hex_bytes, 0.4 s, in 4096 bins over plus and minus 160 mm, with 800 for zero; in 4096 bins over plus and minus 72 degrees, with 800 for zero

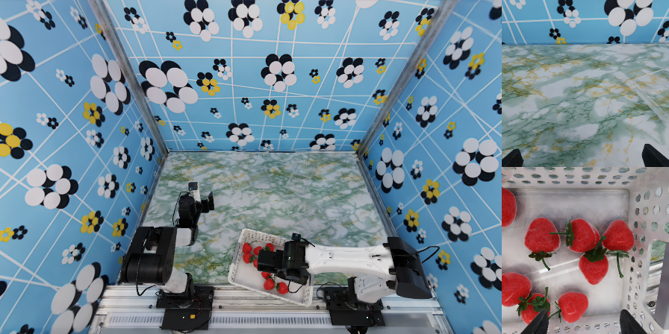R 144 800 177, 14 98 13, 96 -10 -28, 57. L -225 800 497, 4 36 93, 100 -4 -2, 93. Camera 900, 0 77 64, 100 0 0

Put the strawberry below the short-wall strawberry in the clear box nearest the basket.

7FA8088057FC7FE80365A800800800800800800000
